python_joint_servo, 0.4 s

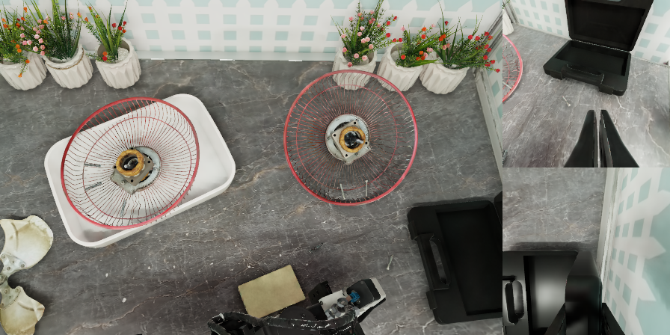R joints -32 105 100 -66 -7 -38, 359 -505 191, 33 -6 -94, 9 -99 10, 28. L joints -71 117 56 52 -2 -1, 191 -213 133, 36 -91 -19, -93 -37 3, 3. Camera 72 1 867, 43 -3 -90, -2 -100 2
right.servo_j([-0.563, 1.837, 1.744, -1.155, -0.124, -0.658])
right.gripper.move(0.028)
left.servo_j([-1.241, 2.043, 0.972, 0.904, -0.036, -0.026])
left.gripper.move(0.003)

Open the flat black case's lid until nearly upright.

right.servo_j([-0.553, 1.853, 1.756, -1.199, -0.182, -0.662])
right.gripper.move(0.017)
left.servo_j([-1.224, 1.980, 0.932, 0.803, -0.072, -0.053])
left.gripper.move(0.002)
